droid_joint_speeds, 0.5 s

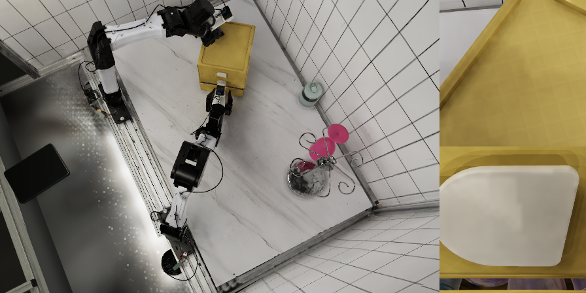R joints 41 133 71 43 -10 -4, 418 119 55, 57 76 -32, 80 -60 0, 59. L joints -5 101 93 -39 0 0, 486 265 236, 69 -5 -73, -8 -100 0, 0. Camera 163 -364 1391, 10 20 -97, 89 -45 0

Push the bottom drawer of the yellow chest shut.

[0.01, 0.03, 0.04, -0.01, 0.01, 0.00, 0.36, 0.00, -0.01, -0.02, 0.02, 0.00, 0.00, 1.00]
